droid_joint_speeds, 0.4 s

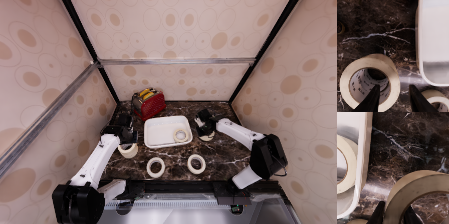R joints 24 96 68 -47 2 6, 329 -168 93, 24 7 -97, 29 -96 0, 23. L joints -4 70 57 -58 -2 -8, 258 293 147, 32 1 -95, 7 -100 2, 45. Camera -56 65 797, 64 -1 -77, -1 -100 0

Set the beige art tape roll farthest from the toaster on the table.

[-0.69, 0.02, -0.30, 0.32, -0.05, -0.14, 0.92, -0.69, 0.54, 0.26, 0.27, 0.00, -0.03, 0.50]
